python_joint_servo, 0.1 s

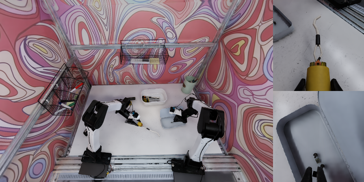R joints -7 110 70 -59 -30 -88, 311 -261 48, -6 52 -85, 97 -17 -17, 6. L joints -24 113 66 -44 61 93, 247 36 76, -35 -80 -48, -91 42 -5, 31. Camera -134 -10 897, 65 8 -75, 9 -100 -3
right.servo_j([-0.130, 1.911, 1.216, -1.036, -0.529, -1.543])
right.gripper.move(0.006)
left.servo_j([-0.410, 1.975, 1.158, -0.760, 1.071, 1.626])
left.gripper.move(0.031)

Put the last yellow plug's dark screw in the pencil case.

right.servo_j([-0.137, 1.941, 1.174, -0.965, -0.529, -1.551])
right.gripper.move(0.003)
left.gripper.move(0.000)
